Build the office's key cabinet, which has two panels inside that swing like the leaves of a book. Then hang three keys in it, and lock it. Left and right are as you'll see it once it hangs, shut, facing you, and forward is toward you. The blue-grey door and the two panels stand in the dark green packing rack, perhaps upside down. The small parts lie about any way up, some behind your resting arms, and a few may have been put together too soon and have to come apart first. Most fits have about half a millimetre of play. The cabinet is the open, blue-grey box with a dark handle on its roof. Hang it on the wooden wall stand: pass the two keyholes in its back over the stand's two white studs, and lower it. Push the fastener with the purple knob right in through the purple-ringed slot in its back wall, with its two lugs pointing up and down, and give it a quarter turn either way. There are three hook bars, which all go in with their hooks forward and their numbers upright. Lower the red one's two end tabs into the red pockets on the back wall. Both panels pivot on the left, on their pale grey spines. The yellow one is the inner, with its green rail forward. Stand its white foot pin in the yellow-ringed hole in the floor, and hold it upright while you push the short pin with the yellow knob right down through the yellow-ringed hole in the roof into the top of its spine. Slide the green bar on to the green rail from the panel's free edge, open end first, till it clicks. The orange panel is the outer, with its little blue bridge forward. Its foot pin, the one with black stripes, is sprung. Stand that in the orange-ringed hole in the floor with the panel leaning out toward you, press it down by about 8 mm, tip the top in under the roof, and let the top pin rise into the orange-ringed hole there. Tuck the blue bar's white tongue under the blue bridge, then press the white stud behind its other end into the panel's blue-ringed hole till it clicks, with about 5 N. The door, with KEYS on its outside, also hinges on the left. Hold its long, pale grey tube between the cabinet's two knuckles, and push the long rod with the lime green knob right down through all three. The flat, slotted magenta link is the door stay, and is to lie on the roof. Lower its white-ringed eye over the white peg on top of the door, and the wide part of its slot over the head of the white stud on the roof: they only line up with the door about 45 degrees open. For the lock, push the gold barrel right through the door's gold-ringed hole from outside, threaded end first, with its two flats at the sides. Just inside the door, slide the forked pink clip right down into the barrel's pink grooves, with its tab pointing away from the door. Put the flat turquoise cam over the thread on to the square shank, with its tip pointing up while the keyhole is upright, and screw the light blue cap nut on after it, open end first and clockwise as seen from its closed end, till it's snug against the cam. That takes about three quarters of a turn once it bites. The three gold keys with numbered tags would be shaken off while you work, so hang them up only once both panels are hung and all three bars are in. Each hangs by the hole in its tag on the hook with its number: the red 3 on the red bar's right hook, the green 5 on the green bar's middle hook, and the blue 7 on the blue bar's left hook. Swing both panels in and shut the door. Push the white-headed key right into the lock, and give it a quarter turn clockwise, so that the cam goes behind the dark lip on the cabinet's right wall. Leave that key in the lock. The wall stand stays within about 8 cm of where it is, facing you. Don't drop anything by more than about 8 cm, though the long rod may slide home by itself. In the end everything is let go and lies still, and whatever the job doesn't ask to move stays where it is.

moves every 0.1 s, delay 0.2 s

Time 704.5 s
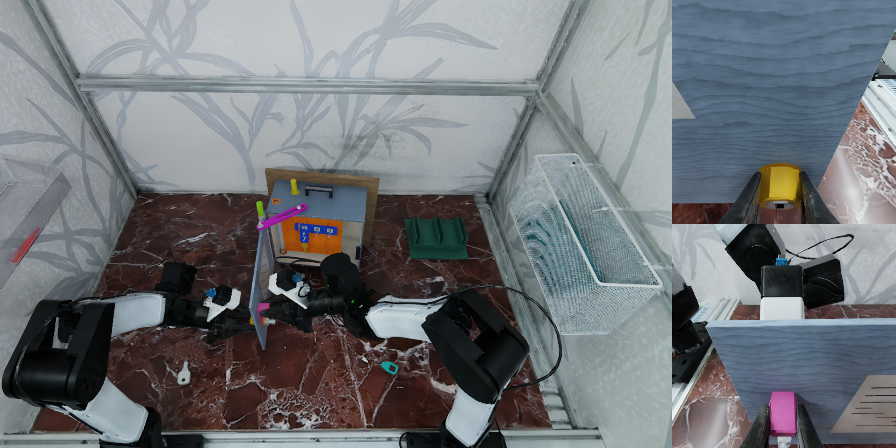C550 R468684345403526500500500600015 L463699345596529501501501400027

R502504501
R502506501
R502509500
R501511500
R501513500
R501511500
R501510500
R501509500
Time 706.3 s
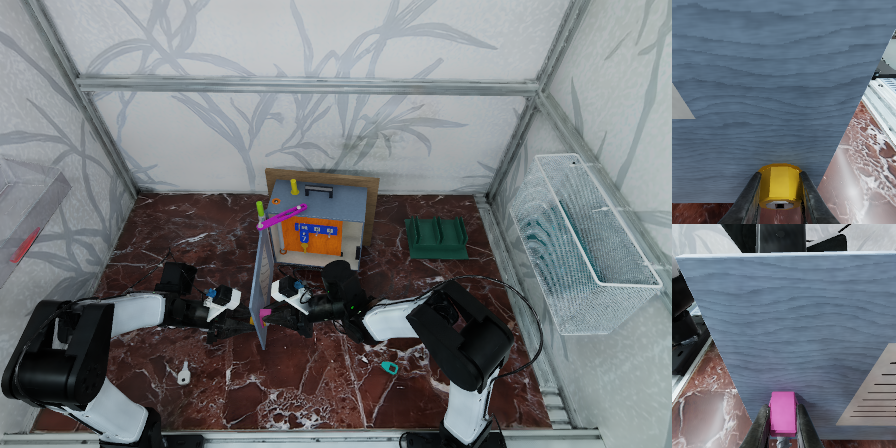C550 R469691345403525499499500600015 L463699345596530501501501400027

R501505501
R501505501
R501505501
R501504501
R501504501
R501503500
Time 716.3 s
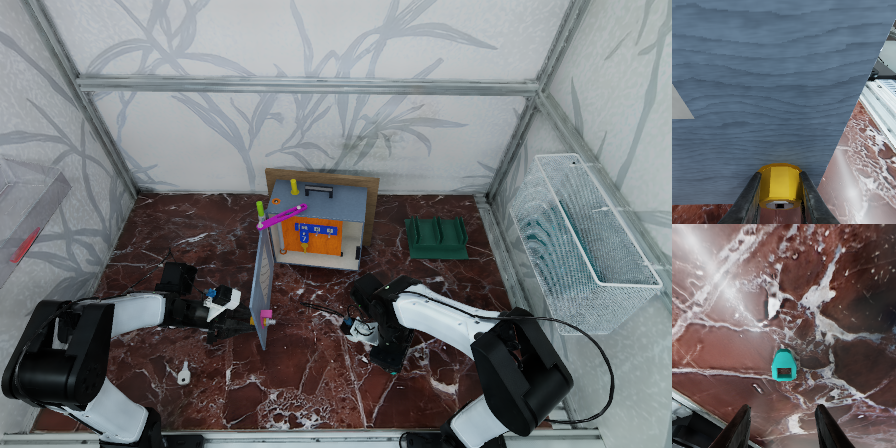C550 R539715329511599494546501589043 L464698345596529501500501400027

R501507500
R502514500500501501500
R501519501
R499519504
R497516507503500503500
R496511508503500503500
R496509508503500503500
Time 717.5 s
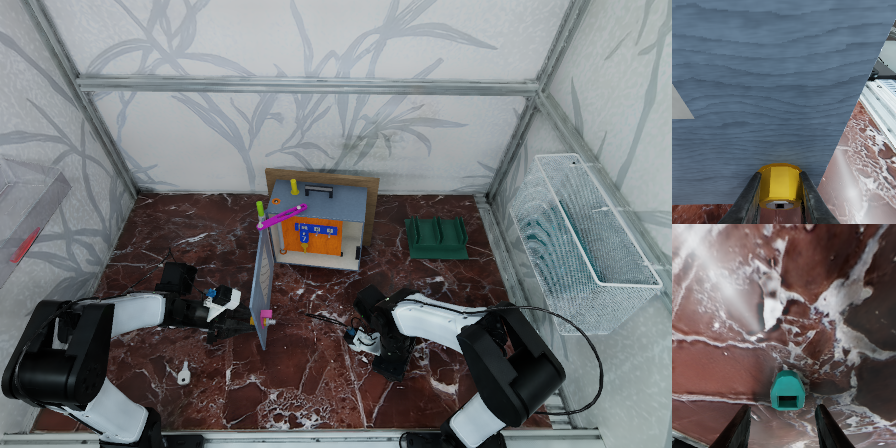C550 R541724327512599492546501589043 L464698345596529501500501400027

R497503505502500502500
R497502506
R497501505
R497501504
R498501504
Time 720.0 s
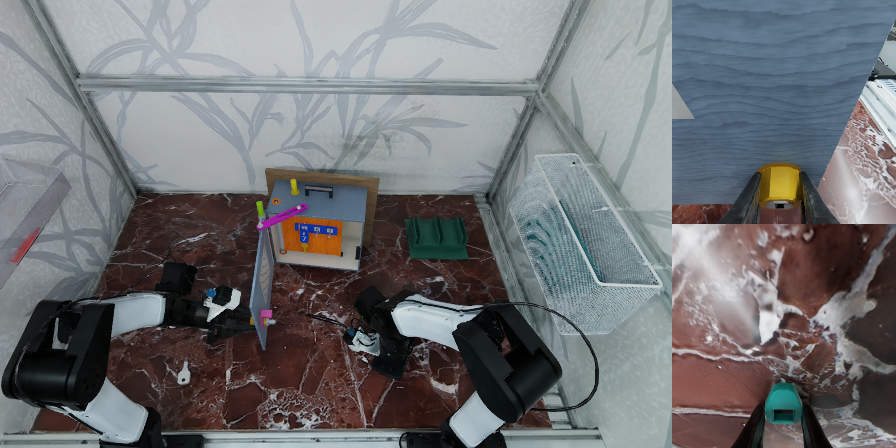C550 R540726328510599493546501589023 L464698345596529501500501400027

hold
hold
hold
R501499498
R501500497
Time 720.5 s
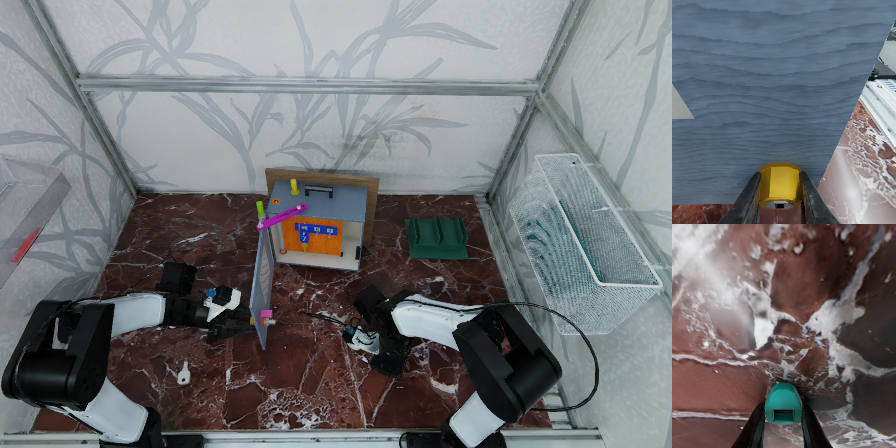C550 R540726329510599495546500589023 L464698345596529501500501400027

R501500497
R503490494497500499490
R505481491496500498490
R493479501500501505490
R480480511505502512490
R479487512506502512490
R472492514506503517490
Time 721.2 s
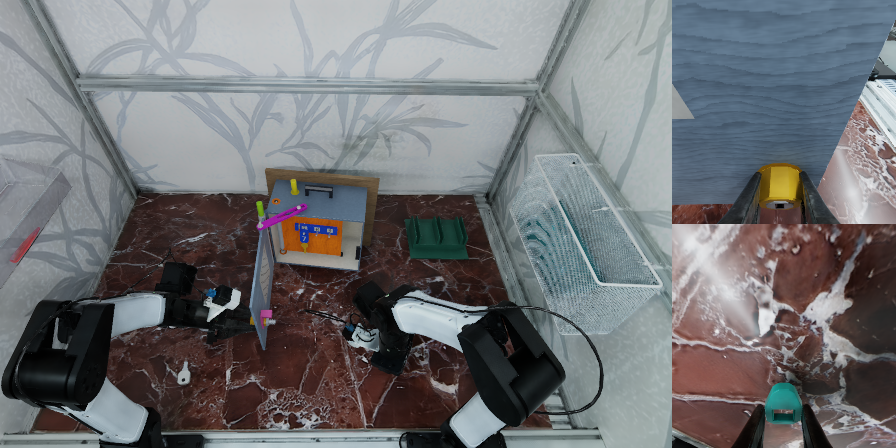C550 R538721330508600495546501589023 L464698345596529501500501400027

R466495517507504522490
R459494521508505526490
R457494522509505529490
R457495519508504530490
R458494518507503530490
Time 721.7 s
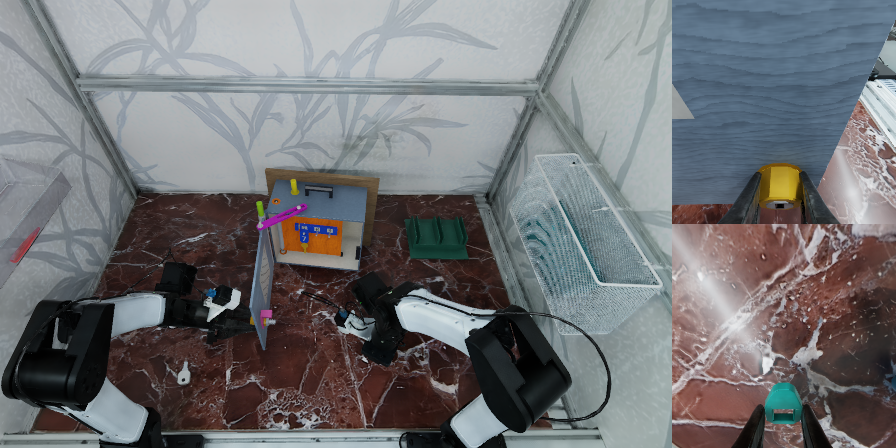C550 R528719336487599503549504587023 L464698345596529501500501400027

R457491519508502531490
R456488520508501532490
R457487518508499532490
R458486517508498532490
R460485515508496532490
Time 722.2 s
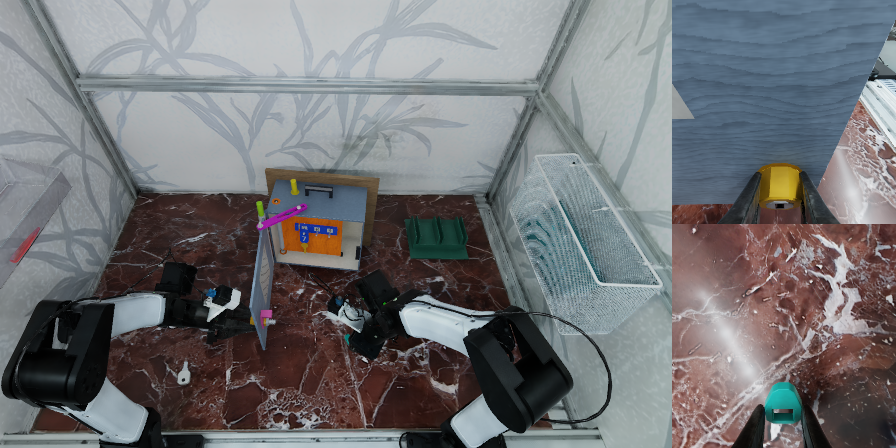C550 R516719342457590512550513586023 L464698345596529501500501400027

R462485513507495532490
R464482512508494531490
R465479511509493531490
R467475508511491531490
R470473507512490531490
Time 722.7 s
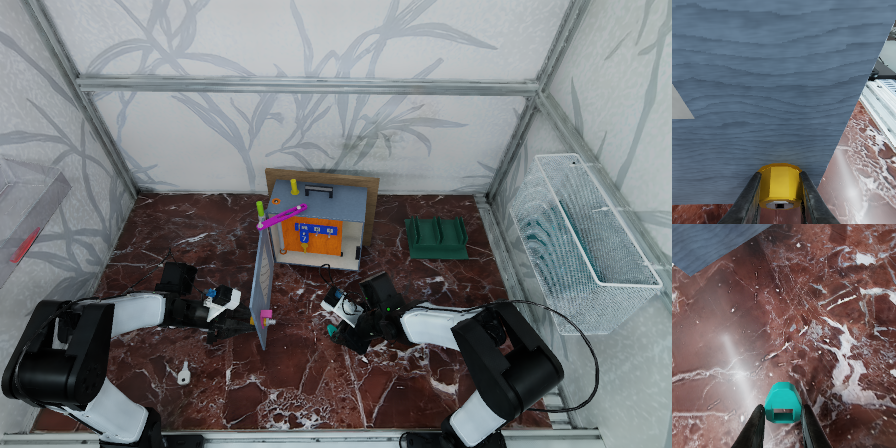C550 R505717346431571515542522588023 L464698345596529501500501400027

R473470504513489530490
R475467502514488529490
R477465499516487528490
R479464497517486527490
R483464494517485525490
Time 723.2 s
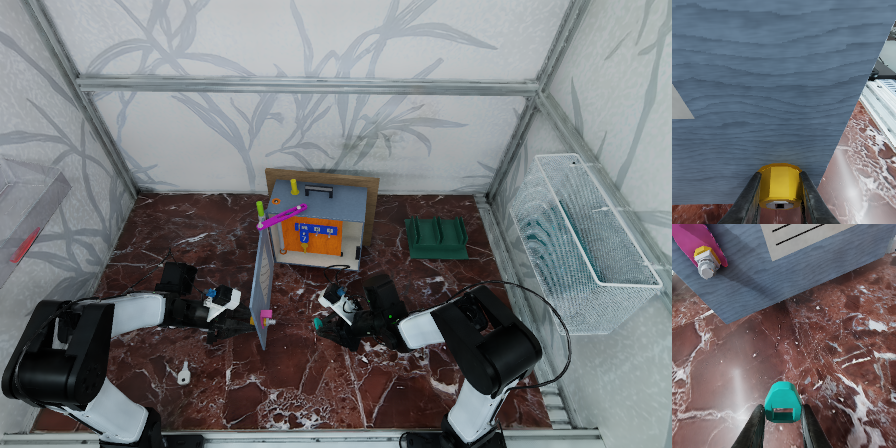C550 R496712349412546514527522594023 L464698345596529501500501400027

R486463493518485524490
R487463490519485523490
R487465487520485522490
R483472489517489517490
R479477493514492513490
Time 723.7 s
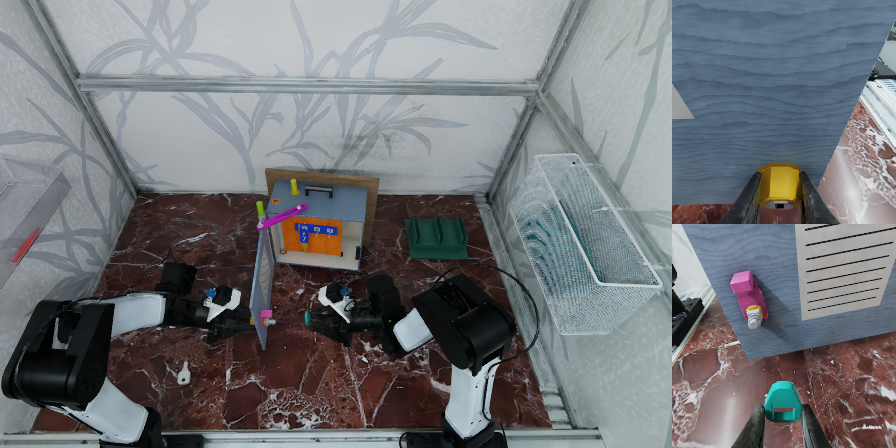C550 R490705349403521507509511599023 L464698345596529501500501400027

R475481493510494510490
R475483494508495508490
R480487494506497506490
R484490496504498504490
R487492497504499503490
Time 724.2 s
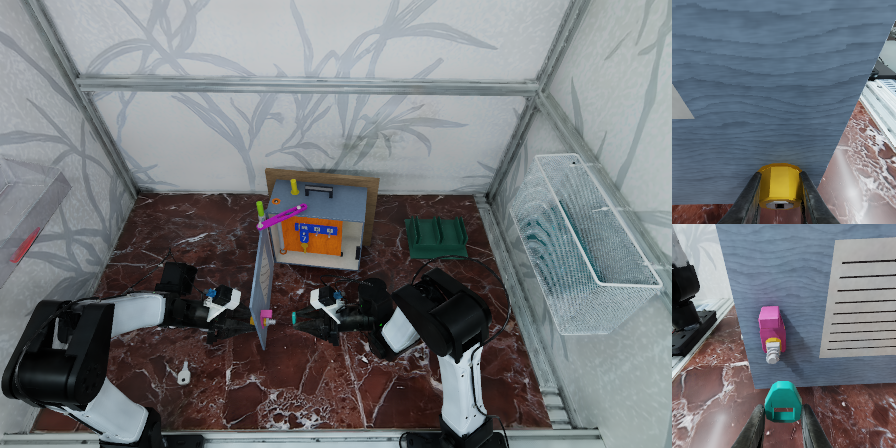C550 R482701347401512501501502600023 L464698345596529501500501400027

R491493498503499503490
R492495498502499502490
R492496498502499502490
R490495497502499502490
R489497496
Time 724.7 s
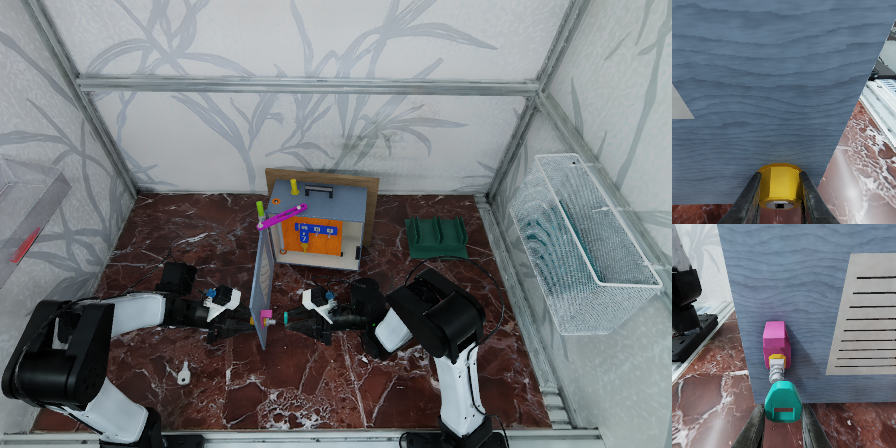C550 R479700347401511499499500600023 L464698345596529501500501400027

R492498496
R495498498
R498498499
R498498499
R498498498
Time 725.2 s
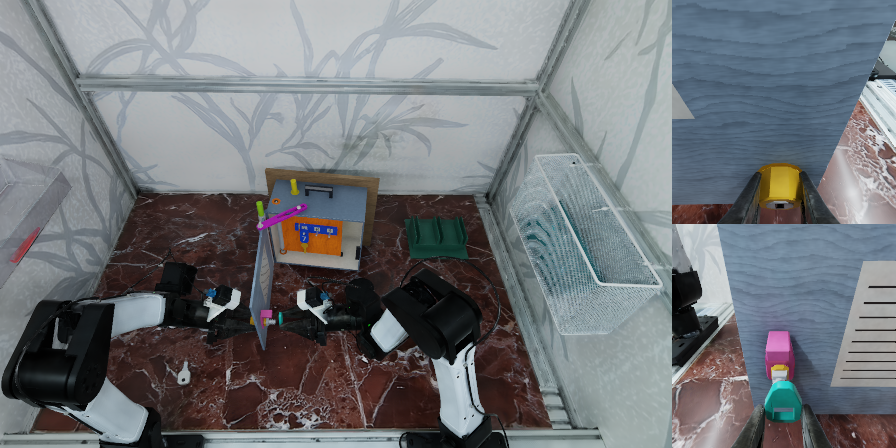C550 R477699346401510499499500600023 L464698345596529501500501400027

R498498498
R498498498
R499497499
R499497499
R500497500
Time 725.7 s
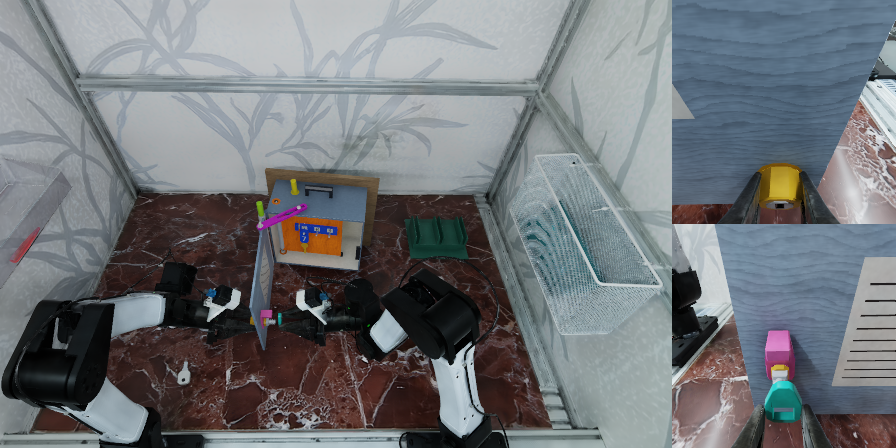C550 R476699346401510499499500600023 L464698345596529501500501400027

hold
hold
hold
hold
hold
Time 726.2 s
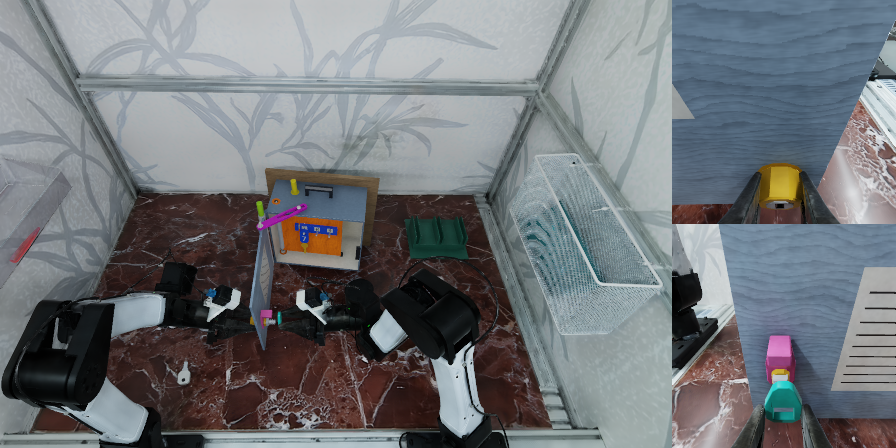C550 R476699346400509499499499600023 L464698345596529501500501400027

R499502499500500499490
R498504498501500498490
R497504498
R496505498500500497490
R497504499500500497490
R498503500
R499501501
hold
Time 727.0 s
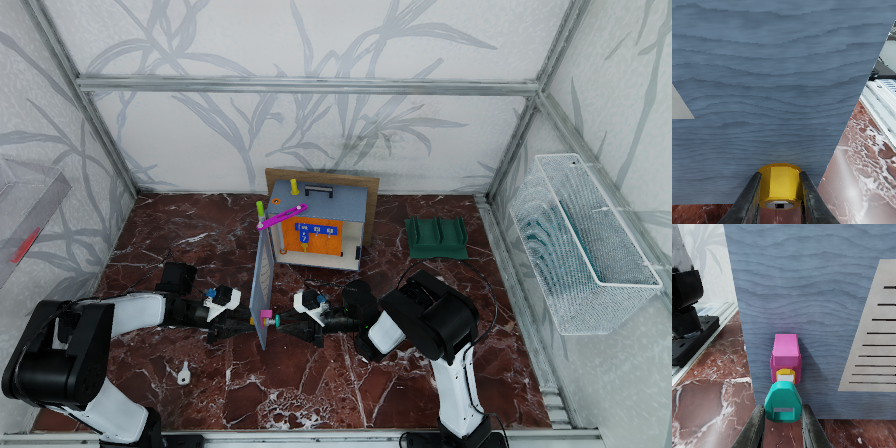C550 R475700345401511498498499600023 L464698345596529501500501400027

hold
hold
R500498500
R500497500
R500496500
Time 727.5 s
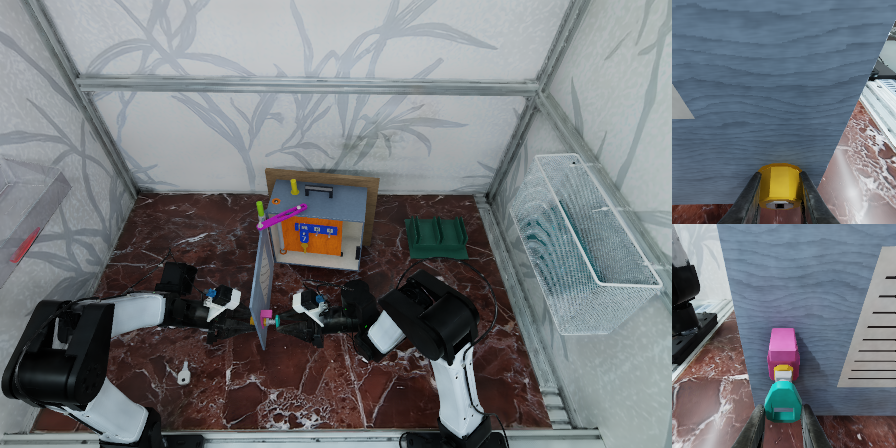C550 R475701345401513499499499600023 L464698345596529501500501400027

R500496500
R499496500
R500496500
R500498500
hold
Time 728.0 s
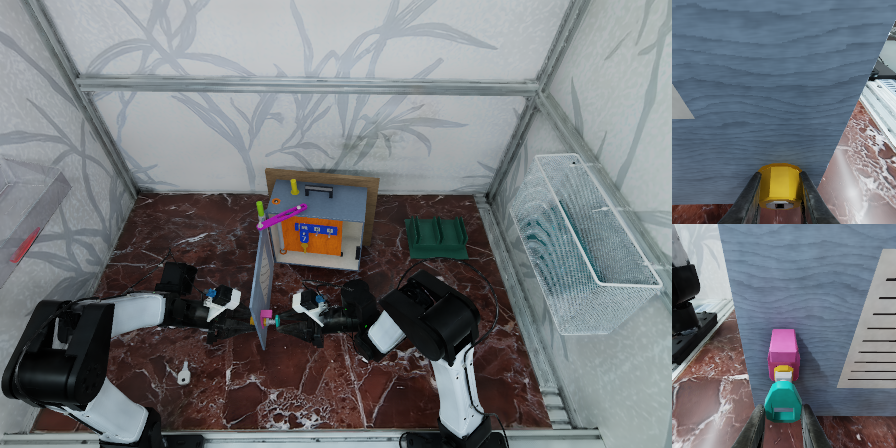C550 R475700345401512499499499600023 L464698345596529501500501400027

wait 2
R498500500
R496500500501500499490
R494500500
R493501500
R494501500
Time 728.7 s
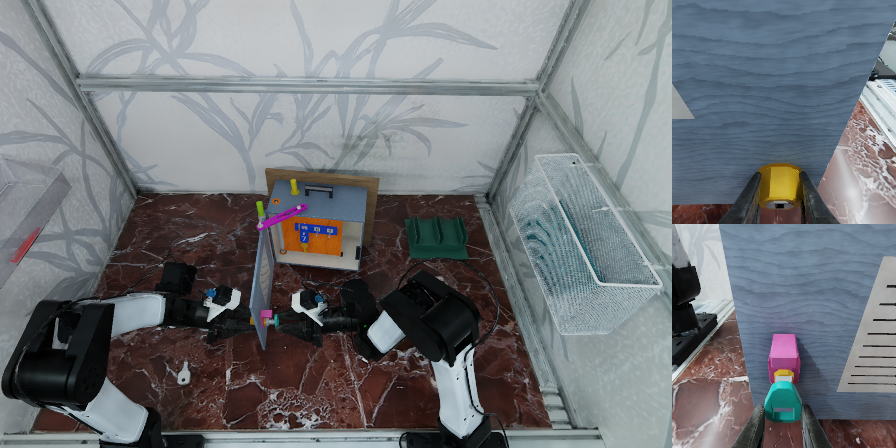C550 R474700345401512499498498600023 L464698345596529501500501400027

R494502501
R494502501
R493502501
R493502501
R492502501
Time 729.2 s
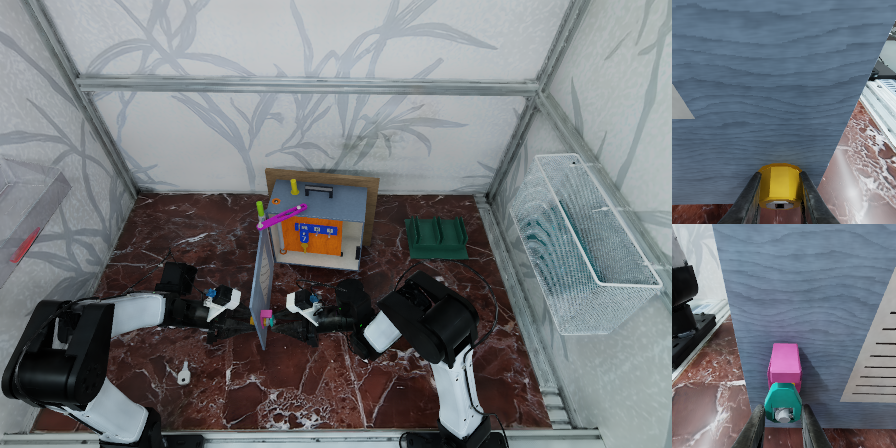C550 R472700345401513499498498600023 L464698345596529501500501400027

R492502501
R492502501
R494502501
R495501500
R496501500
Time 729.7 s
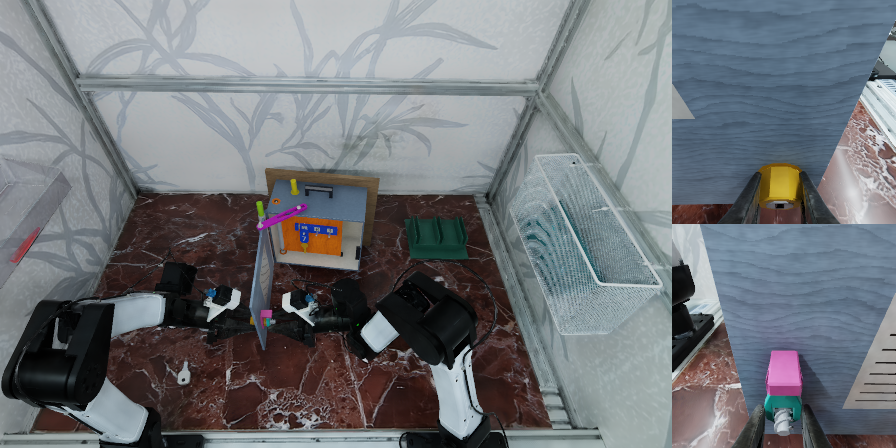C550 R470700345401514499499498600023 L464698345596529501500501400027

R497502500
R497501500
R497501500
R497501500
R498501500
hold
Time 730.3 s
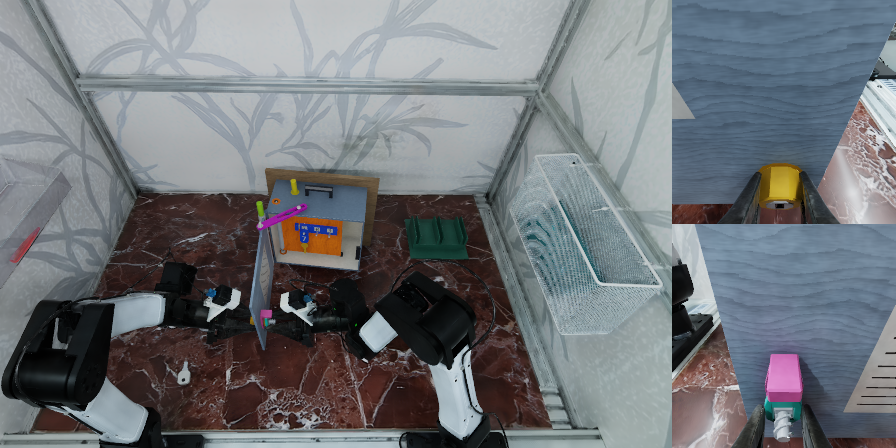C550 R469700345401514499499497600023 L463698345596529501500501400027

R500500500
hold
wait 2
R500500500500500500515
R500500500500500500515
R500500500500500500513
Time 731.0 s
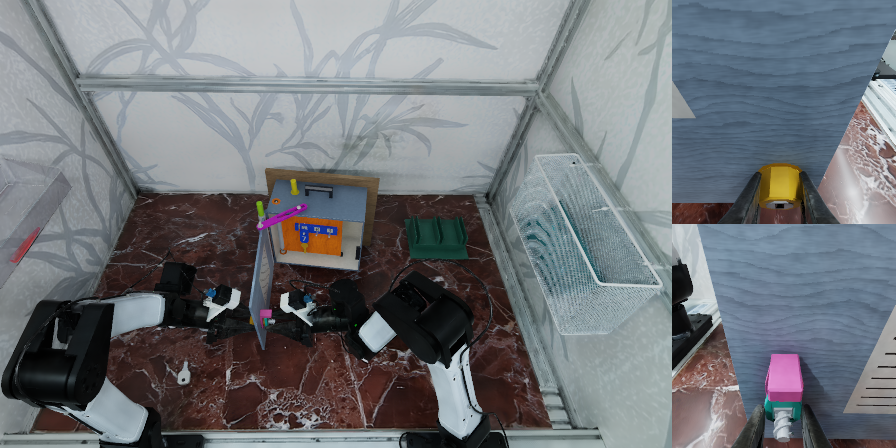C550 R469700345401513499499497600024 L463698345596529501501501400027

R502504499
R503507499498500498500
R503507499498500498500
R503507499498500498500
R503507499498500498500
R503507499498500498500
R503506499498500498500
R502504499
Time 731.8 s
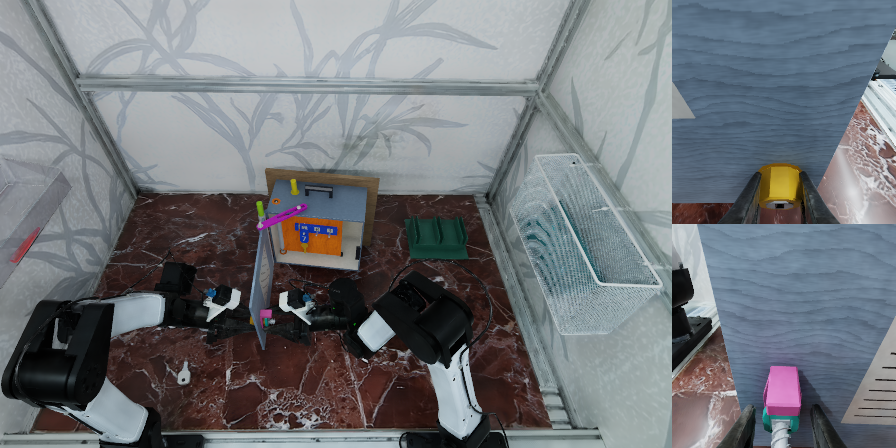C550 R468699345401512499498495600037 L463698345596529501501501400027

R501502499
hold
hold
hold
hold
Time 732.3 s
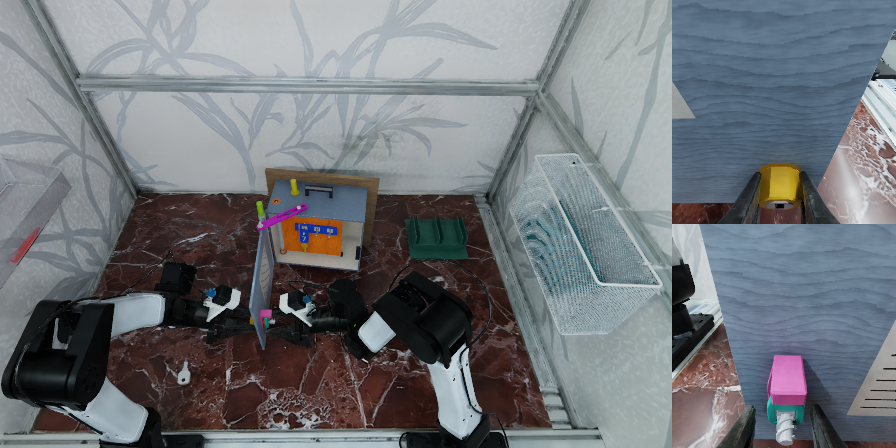C550 R469700345401513498498497600037 L463698345596529501501501400027

R506498501
R513498501
R518497500501498500500
R521492500502497501500
R526496504501500498500
R530502508499504495500
R526504509498505494500
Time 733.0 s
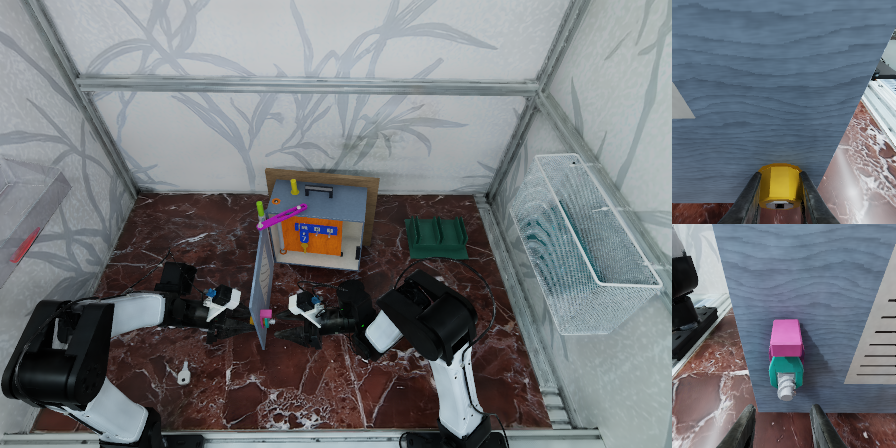C550 R476703345401516498498501600037 L463698345596529501501501400027

R525509514497507490500
R524512518496509486500
R527514521496511482500
R528516522497512479500
R528515521497511476500
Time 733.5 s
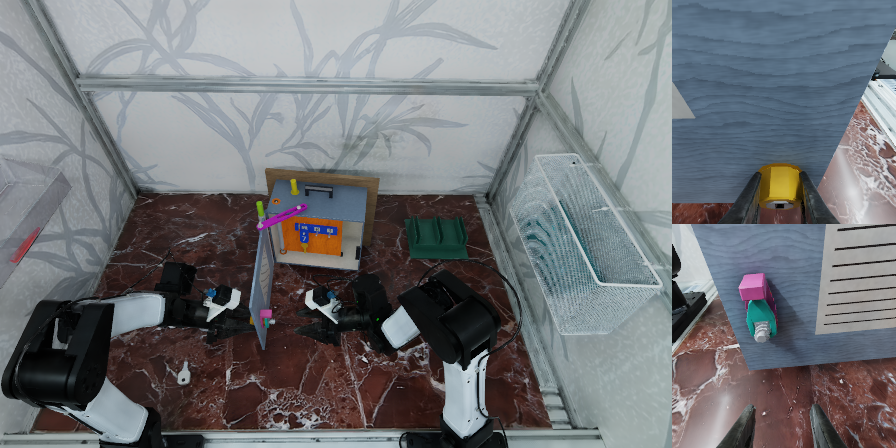C550 R487708350405530506508508599037 L463698345596529501501501400027

R529514521498511475500
R531512518498509474500
R534512515498508473500
R536510511498506472500
R538507508499505472500
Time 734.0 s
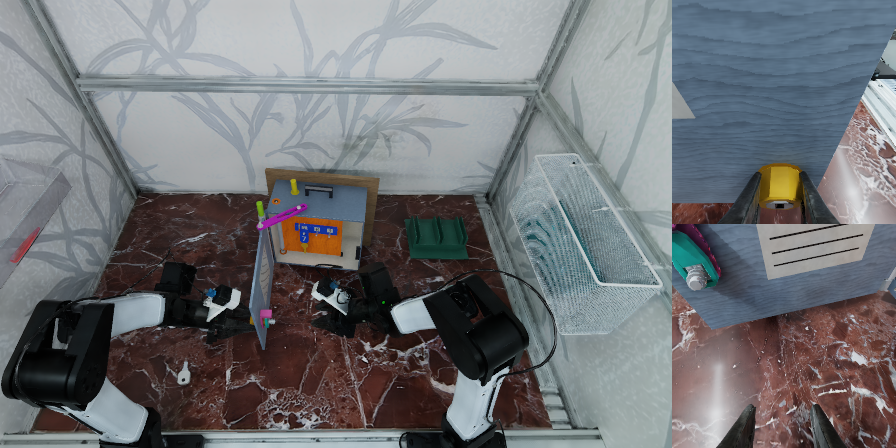C550 R497714356418556515523508597037 L463698345596529501501501400027

R539504505499503472500
R541501503499502472500
R542498502498500472500
R543496500498499472500
R544493498497497472500
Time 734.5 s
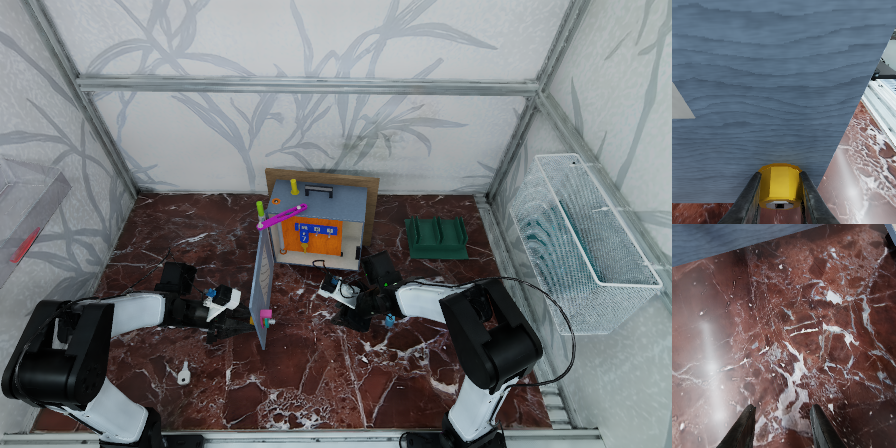C550 R510717359441579515529503596037 L463698345596529501501501400027

R545491495497496472500
R547489493496495472500
R548488491495494473500
R549486490494493473500
R546485490494493474500
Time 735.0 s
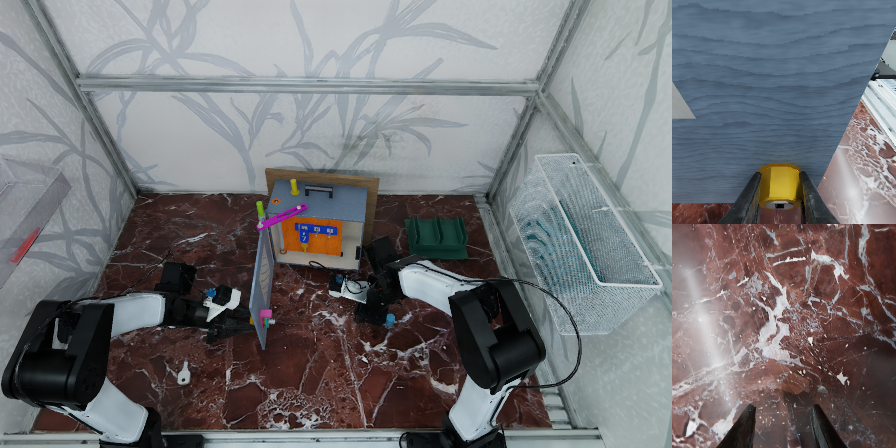C550 R524715359468594509525499597037 L463698345596529501501501400027

R536488490494494480500
R532490490494495482500
R530492492494496485500
R528492494495497486500
R524493496496497488500
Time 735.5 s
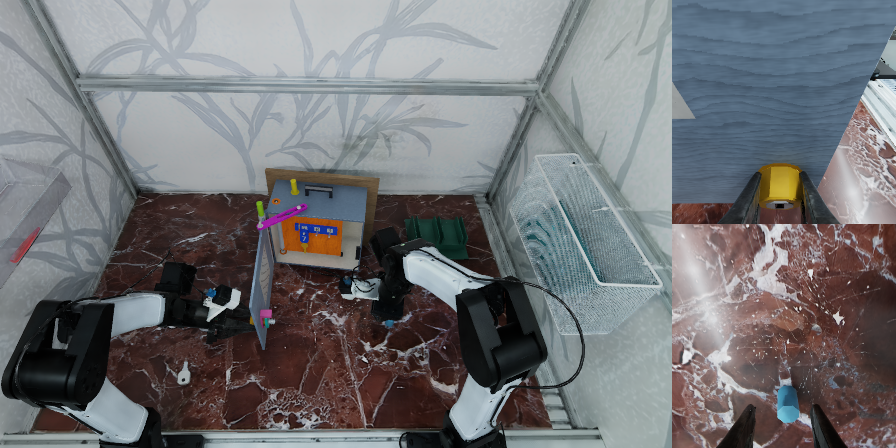C550 R535712357489599503519499598037 L463698345596529501501501400027

R517497497497498491500
R512501498497498494500
R509504500498499496500
R507505501499500497500
R506506501
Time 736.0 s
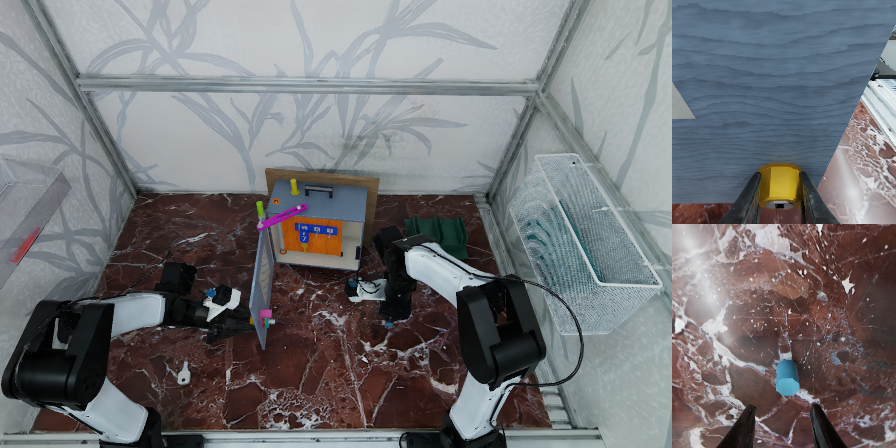C550 R540712357497600500517501598037 L463698345596529501501501400027

R506506501
R506505499
R506503498498500497500
R505501498498500497500
R505501497498499497500
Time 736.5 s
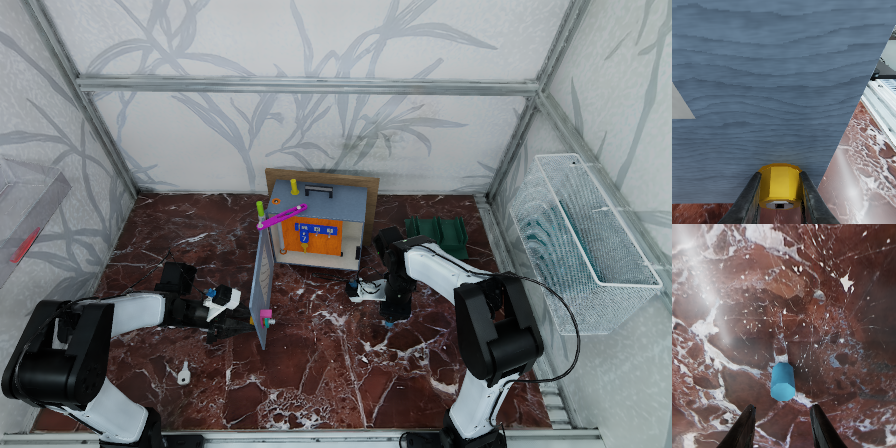C550 R540713358497600501518500598037 L463698345596529501501501400027

R505500497
R504499497
R503499497
R502499498
hold
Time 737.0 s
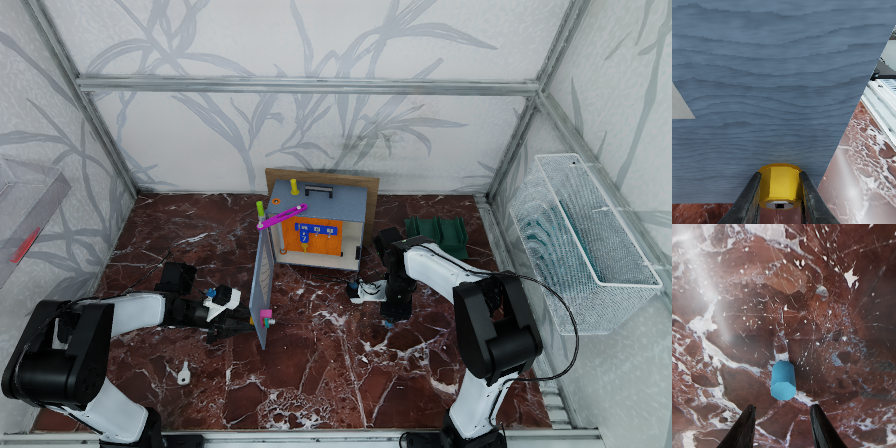C550 R541714357500600500517500599037 L463698345596529501501501400027

hold
hold
R500499502
R499499502
R499499502
